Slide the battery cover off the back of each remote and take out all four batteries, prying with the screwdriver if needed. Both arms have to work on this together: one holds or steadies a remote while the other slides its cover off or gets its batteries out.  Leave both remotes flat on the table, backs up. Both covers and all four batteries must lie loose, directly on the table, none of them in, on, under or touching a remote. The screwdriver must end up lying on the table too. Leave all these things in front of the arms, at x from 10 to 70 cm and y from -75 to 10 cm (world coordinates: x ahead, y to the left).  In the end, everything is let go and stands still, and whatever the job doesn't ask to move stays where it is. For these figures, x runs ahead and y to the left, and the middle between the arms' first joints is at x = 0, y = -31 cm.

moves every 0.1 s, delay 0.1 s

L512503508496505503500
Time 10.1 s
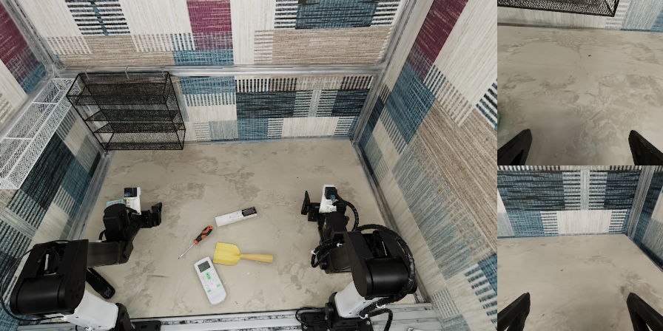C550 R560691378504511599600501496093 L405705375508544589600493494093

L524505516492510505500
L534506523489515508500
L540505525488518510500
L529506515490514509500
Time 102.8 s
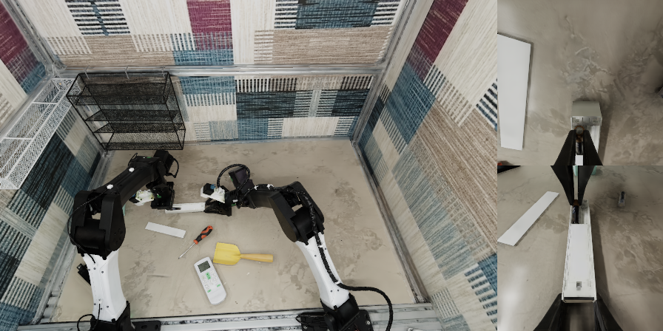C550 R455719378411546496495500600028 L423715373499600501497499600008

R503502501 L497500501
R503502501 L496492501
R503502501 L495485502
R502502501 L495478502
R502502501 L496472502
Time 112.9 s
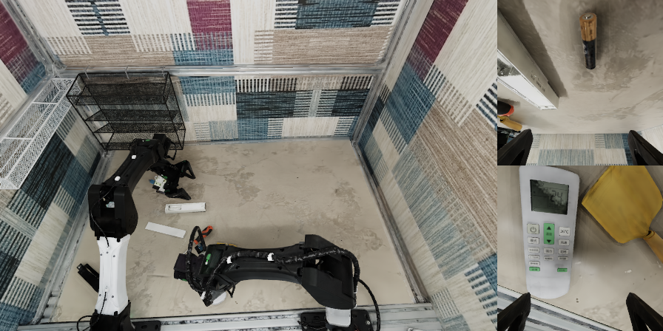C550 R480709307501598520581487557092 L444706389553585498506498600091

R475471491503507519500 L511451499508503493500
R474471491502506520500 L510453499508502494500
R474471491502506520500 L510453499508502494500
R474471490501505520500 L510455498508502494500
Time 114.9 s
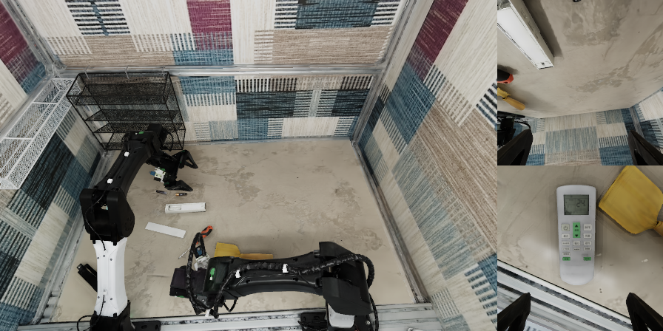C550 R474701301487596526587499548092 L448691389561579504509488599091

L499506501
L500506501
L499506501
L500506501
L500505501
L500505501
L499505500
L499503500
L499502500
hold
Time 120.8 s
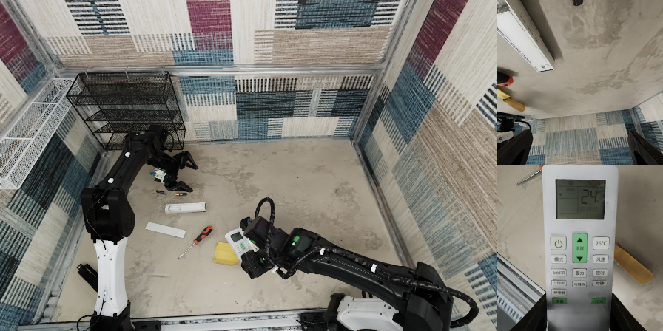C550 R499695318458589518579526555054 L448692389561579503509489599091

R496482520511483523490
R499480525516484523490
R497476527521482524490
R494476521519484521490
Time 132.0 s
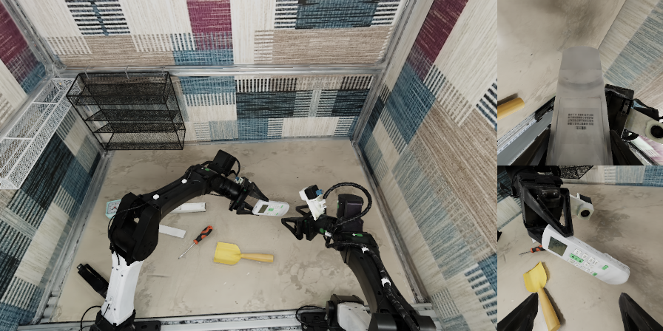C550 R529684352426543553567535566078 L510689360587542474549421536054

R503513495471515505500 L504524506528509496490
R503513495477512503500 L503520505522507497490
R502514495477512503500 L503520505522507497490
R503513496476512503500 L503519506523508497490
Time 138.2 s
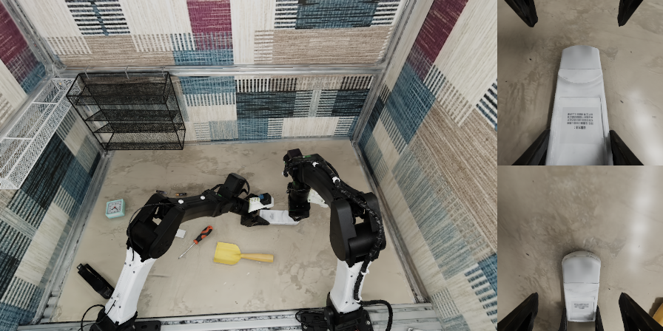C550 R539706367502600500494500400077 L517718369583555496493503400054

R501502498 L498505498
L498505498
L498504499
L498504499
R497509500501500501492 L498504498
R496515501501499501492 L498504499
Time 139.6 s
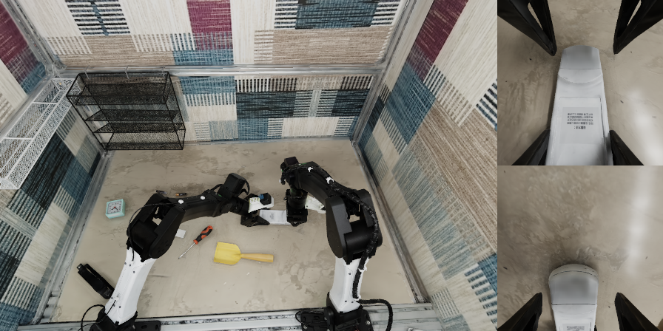C550 R539714366503600498495498400070 L517718369584555496494503400054

R498510504 L498504499
R498507504 L499503499
R498504504 L499503499
R498502504 L499503499
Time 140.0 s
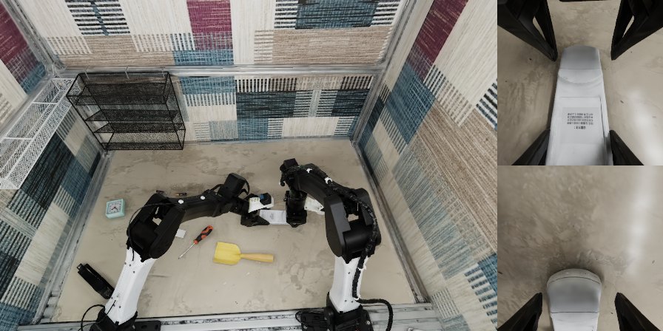C550 R538716366503600498495498400070 L517718369584555496494503400054

R498502503 L499503499
R498502503 L499503499
R498502502 L499503499
R499501502 L499502499
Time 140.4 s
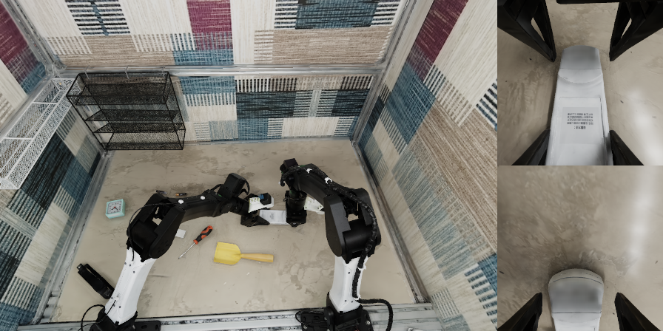C550 R538717366503600499495499400070 L517718369584555496494503400054

L499503499
L499502499
L499502499
L499503499
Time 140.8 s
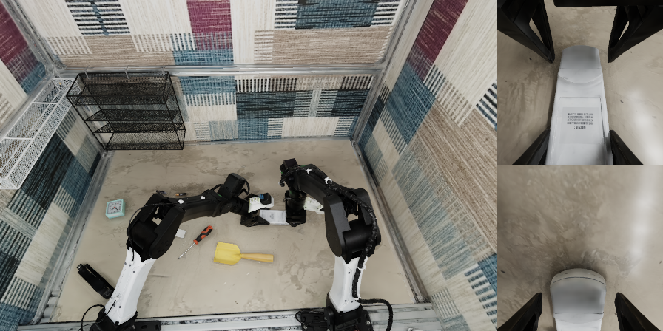C550 R538717367503600500495500400070 L517718369584555496494503400054

L499503499
L499502499
R500501500500499500495 L499502499
R500502500500499500495 L499502499
R500502500500500500493 L499502499
R500502501500500500493 L499502499
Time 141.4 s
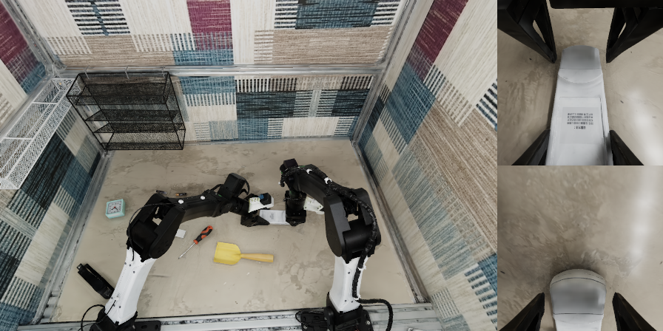C550 R538717367503600500495500400064 L517718369584555496494503400054

R500501501500499500493 L499502499
R500501501500499500493 L499502499
R500500501500500500493 L499502499
R500500501500500500493 L499502499
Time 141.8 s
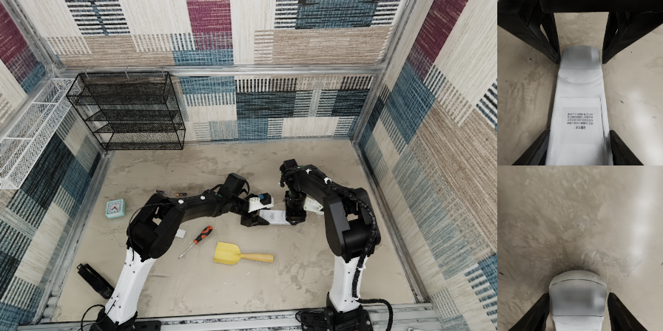C550 R538718367503600500495500400054 L517718369584555496494503400054

R500500501500500500493 L499502499
R500500500500499500493 L499502499
R500500500500500500493 L499502499
R500500500500500500495 L499502499
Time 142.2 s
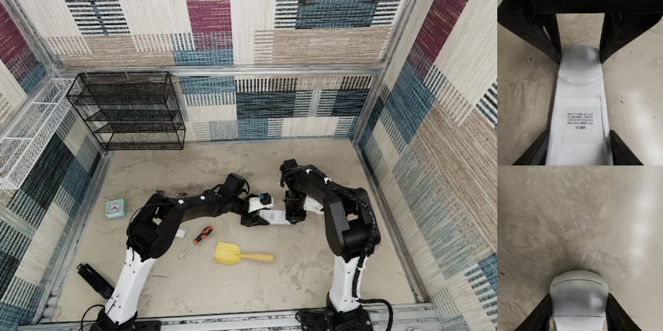C550 R538718367503600500495500400049 L517718369584555496494503400054

R500499500500500500495 L499502499
R504499499500500500506 L499502499
R508499499 L499502499
R508499499 L499502499
R510499499 L499502499
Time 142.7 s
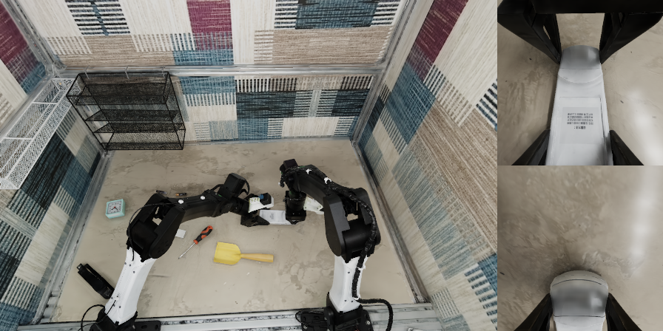C550 R538718367503600500495500400049 L517718369584555496494503400054

R513499498 L499502499
R514499498 L499502499
R517499498 L499502499
R520499497 L499502499
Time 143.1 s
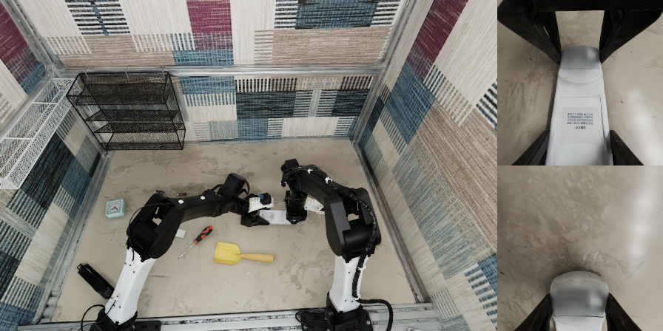C550 R538718367501600500496500400049 L517718369584555496494502400054

R521499497 L499502499
R518499497 L499502499
R514498498 L499502499
R511498498 L499502499
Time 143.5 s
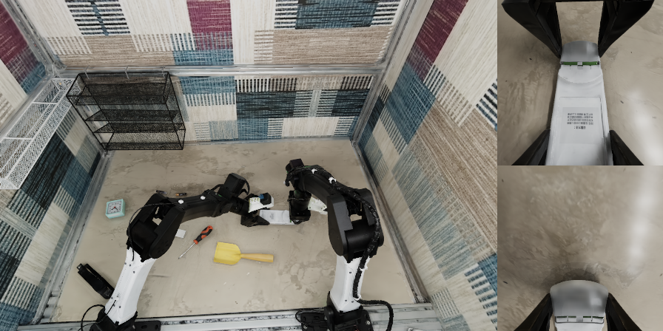C550 R541718367500600500496500400049 L518718369584555496494502400054

R511498498 L499502499
R511498498 L499502499
R511498498 L499502499
R509498498 L499502499
R506498498 L499502499
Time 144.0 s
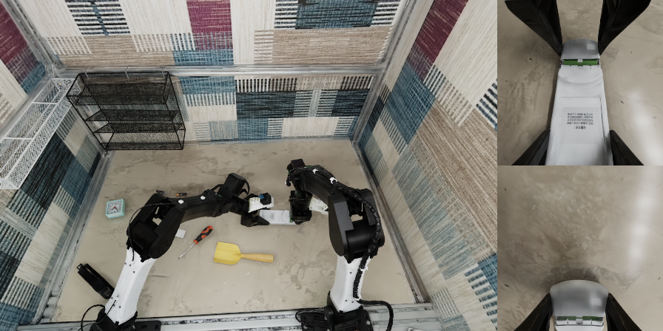C550 R543718367501600500495500400049 L518718369584555496494502400054

R502498499 L499502499
L499502499
L499502499
L499502499
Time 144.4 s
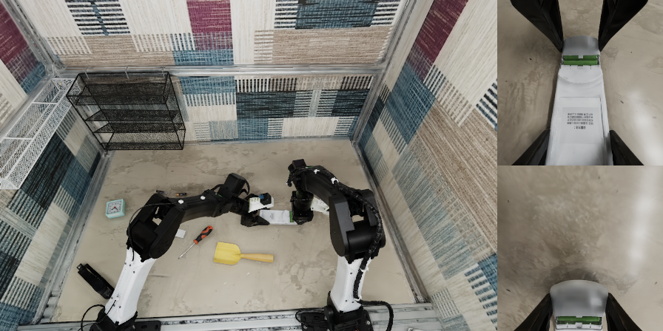C550 R544718367503600500495500400049 L518718369584555496494502400054

L499502499
L499502499
L499502499
L499502499
R499490500 L499502499
R499480500 L499502499
R503475514500494501500 L499502499
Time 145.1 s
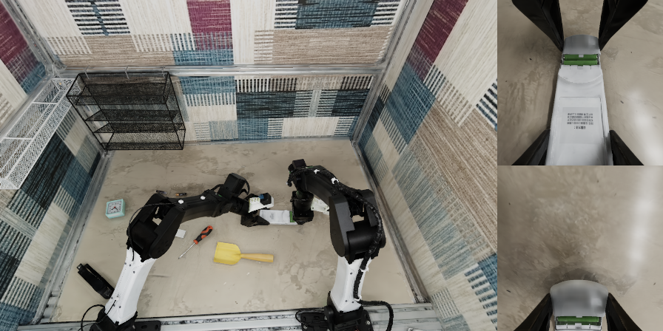C550 R544717366504600500495500400049 L518718369584555496494502400054

R507473529500489502500 L499502499
R508479534501488502500 L499502499
R511498534499485501500 L499502499
R512514528495483501500 L499502499
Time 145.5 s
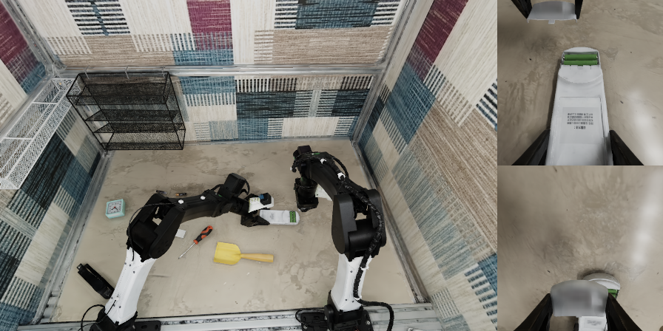C550 R547708375503600504502504400049 L518718369584555496494502400054

R512517530496482501500 L499502499
R510514529498485502500 L499502499
R505514522500488502500 L499502499
R501516517500490502500 L499502499
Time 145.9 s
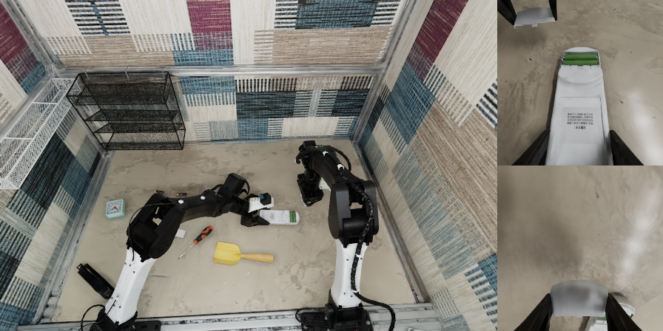C550 R552711382504600500516500401049 L518718369584555496494502400054

R499519514500492502500 L499502499
R499519516501494502500 L499502499
R500517517502496502500 L499502499
R499513517503497503500 L499502499
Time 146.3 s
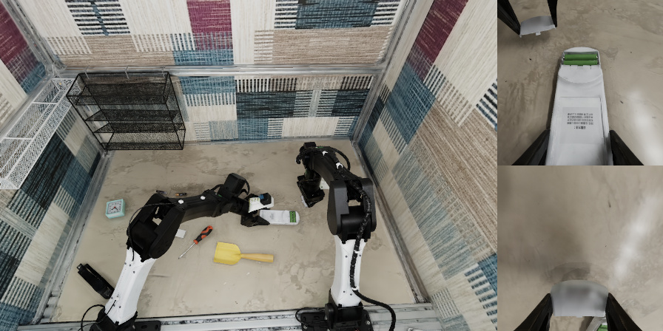C550 R553715383504600498523497403049 L518718369584555496494502400054

R498512515503498503500 L499502499
R497513514503499503500 L499502499
R496515512502500503500 L499502499
R495517510 L499502499
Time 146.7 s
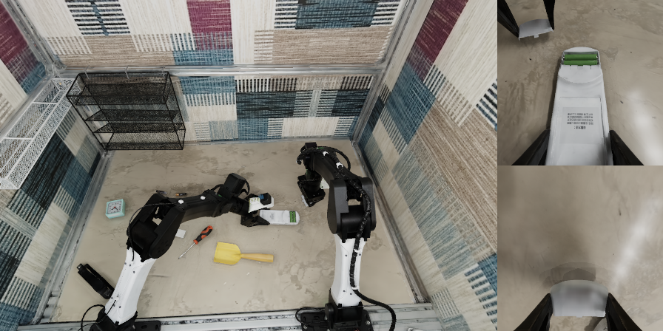C550 R554717384504600499525498403049 L518718369584555496494502400054

R495516509 L499502499
R496514507 L499502499
R496513506 L499502499
R496512506 L499502499
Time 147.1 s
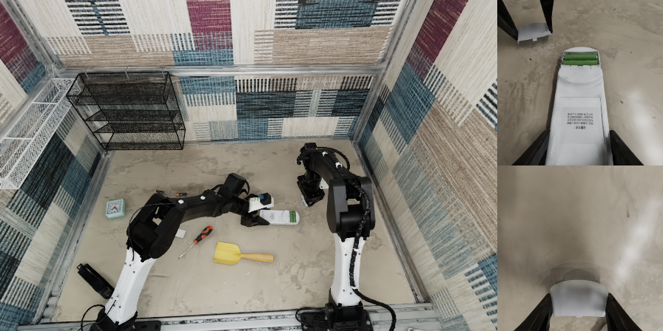C550 R554718385504600500525499403049 L518718369584555496494502400054

R496512506 L499502499
R496512506 L499502499
R496510505 L499502499
R496505504 L499502499
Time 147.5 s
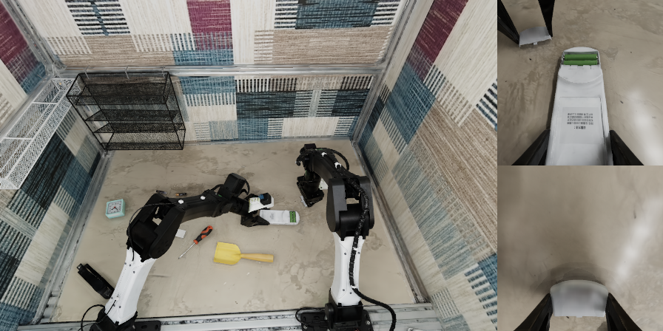C550 R554720386504600499525498403049 L518718369584555496494502400054

R497500504 L499502499
R498499503 L499502499
R499499501 L499502499
L499502499
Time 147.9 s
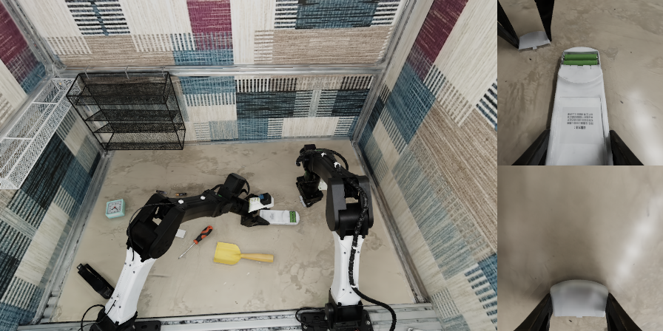C550 R553721386502600500525499403049 L518718369584555496494502400054

L499502499
L499502499
R500499501500500499522
R500499501500500499522 L499502499
R500499501500500499514 L499502499
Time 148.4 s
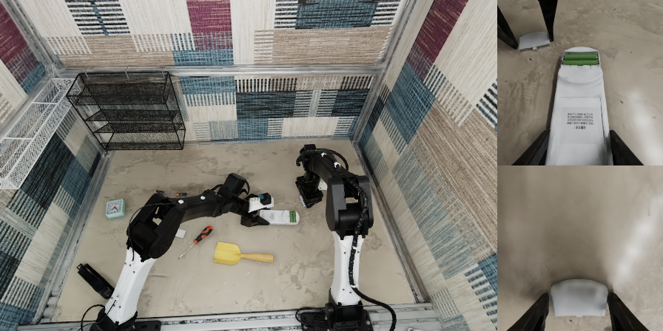C550 R553721387502600500525499403063 L518718369584555496494502400054

hold
L499502499
L499502499
R501490500
R501481500 L499502499
R493467492500503499495 L499502499
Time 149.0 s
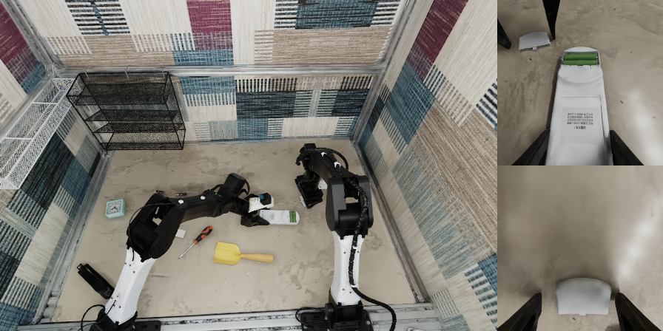C550 R553720388502600501525500403070 L518718369584555496494502400054

R486458482500507499495 L499502499
R478464468499512500494
R471467463501514500494
R471477459501516500494 L499502499
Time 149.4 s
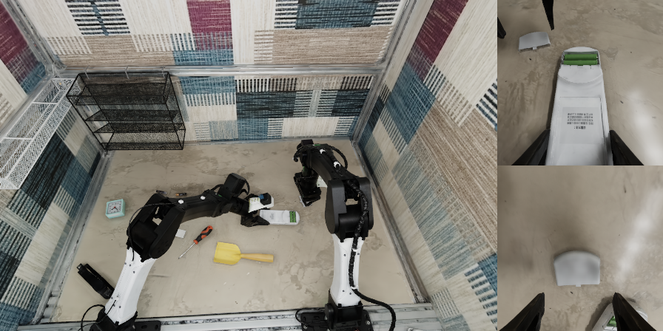C550 R549713384502600500519499402064 L518718369584555496494502400054

R481486469501513500494
R486495474501513499494
R490499479502513499500 L499502499
R489500479502511499500 L499502499
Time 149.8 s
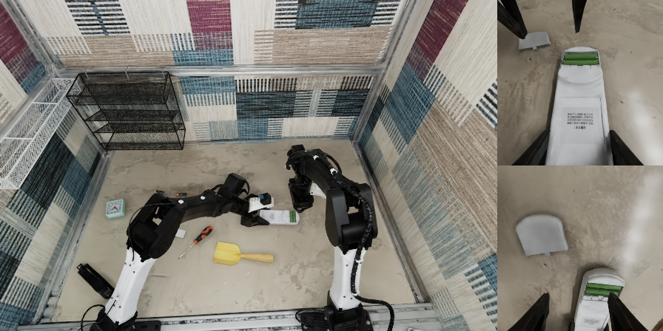C550 R542711374502600498508497400056 L518718369584555496494502400054

R489497482503509500500 L499502499
R491495487505508500500 L499502499
R494494490505507500500 L499502499
R496496493504505500500 L499502499
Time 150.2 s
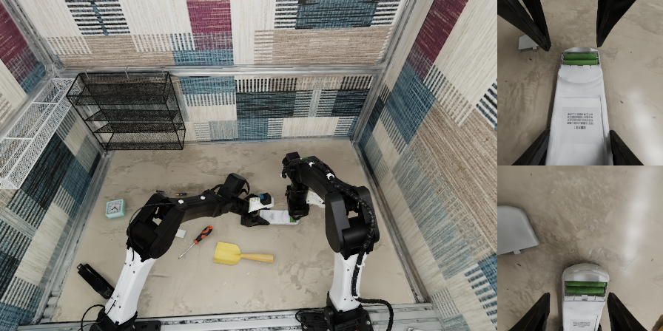C550 R539713368503600497499497400055 L518718369584555496494502400054

R497498496504503500500 L499502499
R498501496503502500500
R498502495503502500500 L499502499
R498501496503501500500
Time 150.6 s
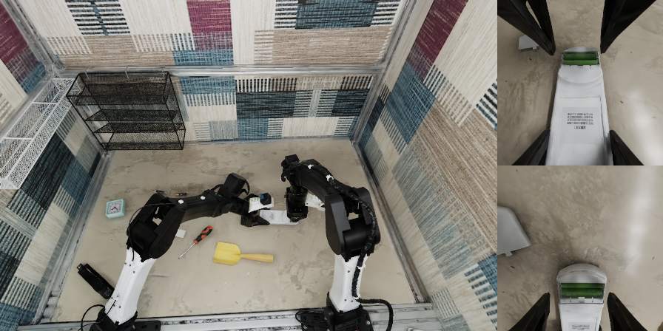C550 R539714367503600498496498400055 L518718369584555496494502400054

R498499496 L499502499
R498496497 L499502499
R498495497 L499502499
R499494496 L499502499
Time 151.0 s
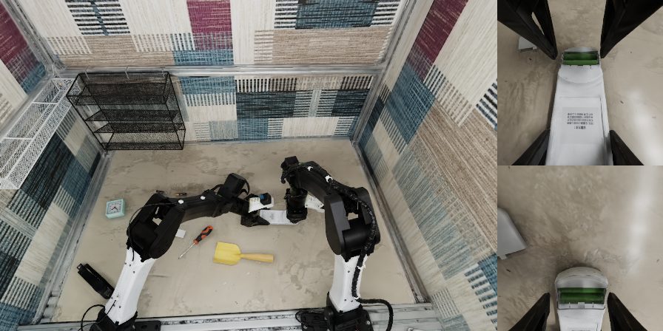C550 R539716367502600498495498400055 L518718369584555496494502400054

R499494496 L499502499
R499494497 L499502499
R500495499 L499502499
R500498499
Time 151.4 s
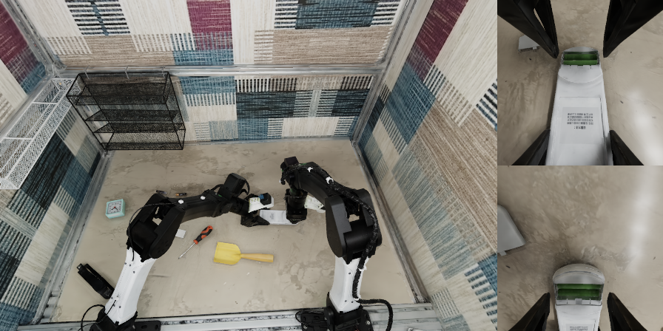C550 R538714367502600500496500400055 L518718369584555496494502400054

L499502499
hold
L499502499
hold
L499502499
R500504500 L499502499
R501508501
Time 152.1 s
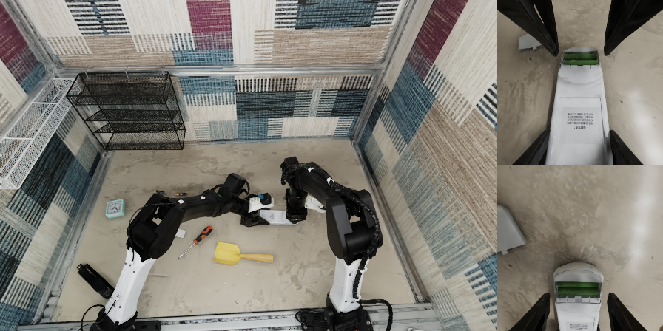C550 R538714366503600500495500400055 L518718369584555496494502400054

R501510501
R501511501 L499502499
R501509501 L499502499
R501507501 L499502499
